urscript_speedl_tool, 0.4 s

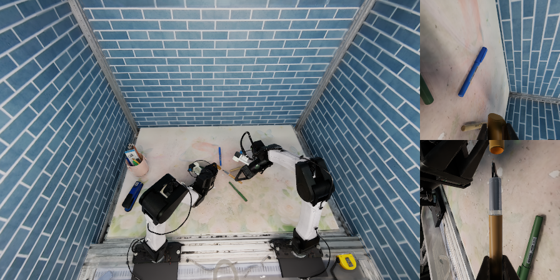R 147 810 416, -74 62 -26, 42 73 53, 10. L 26 814 493, 33 30 89, 20 -95 25, 16. Camera 906, 0 77 64, 100 0 0

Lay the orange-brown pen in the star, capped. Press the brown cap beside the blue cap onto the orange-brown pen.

speedl(in_tool([-0.001, 0.001, 0.001, -0.01, -0.01, 0.00]), a=5) # right
rq_move(255) # right
speedl(in_tool([-0.025, 0.001, -0.007, -0.01, -0.05, 0.02]), a=5) # left
rq_move(255) # left
